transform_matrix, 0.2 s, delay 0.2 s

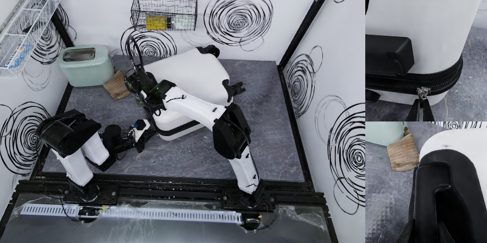R 367 114 191, 63 30 -72, 43 -90 1, 29. L 247 84 80, 55 -80 -25, -83 -56 -1, 6. Camera -176 -43 894, 51 0 -86, 3 -100 2
right matrix: 0.647 0.433 0.628 0.367 0.317 -0.901 0.295 0.114 0.694 0.008 -0.720 0.191; gripper: 0.029
left matrix: 0.136 -0.827 0.546 0.247 -0.214 -0.562 -0.799 0.084 0.967 -0.008 -0.253 0.080; gripper: 0.006

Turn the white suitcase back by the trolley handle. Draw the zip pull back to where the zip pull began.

right gripper: 0.025
left matrix: 0.144 -0.878 0.456 0.255 -0.212 -0.477 -0.853 0.086 0.967 0.026 -0.255 0.079; gripper: 0.001
